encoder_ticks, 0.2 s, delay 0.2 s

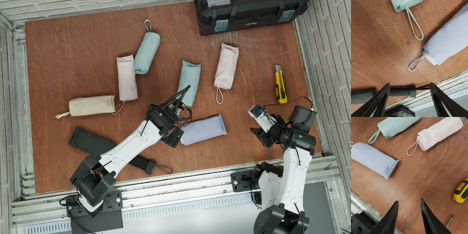R joints -30 52 35 -58 -29 -63, 185 -316 108, 42 32 -85, 60 -80 -1, 45. L joints -53 110 85 -66 0 -16, 209 19 94, -1 0 -100, -61 -79 0, 77. Camera 67 4 1193, 17 -3 -98, -15 -99 1
1712,2644,2443,1388,1716,1334,45,1439,3294,3018,1298,2048,1867,77

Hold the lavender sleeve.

1712,2644,2443,1387,1716,1334,45,1380,3415,3216,1217,2043,2051,78
